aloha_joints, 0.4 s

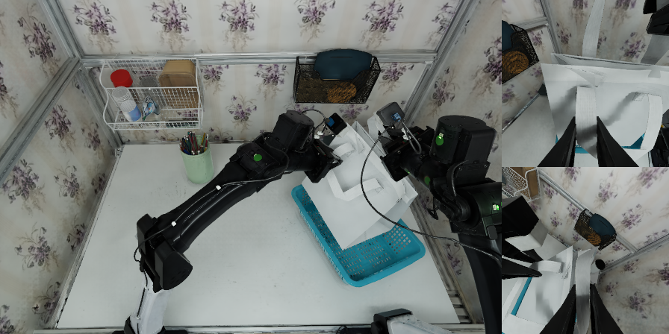R joints 8 66 98 -54 2 -33, 302 -259 455, 93 12 -35, 30 -80 51, 15. L joints -51 117 128 -36 16 6, 335 -173 358, 36 -84 -42, -92 -39 0, 21. Camera -145 35 886, 65 -1 -76, -1 -100 0
[-0.890, 2.041, 2.226, -0.627, 0.280, 0.105, 0.23, 0.144, 1.159, 1.712, -0.934, 0.041, -0.570, 0.17]

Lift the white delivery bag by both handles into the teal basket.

[-0.903, 2.068, 2.246, -0.641, 0.279, 0.109, 0.16, 0.123, 1.148, 1.705, -0.960, 0.021, -0.599, 0.09]
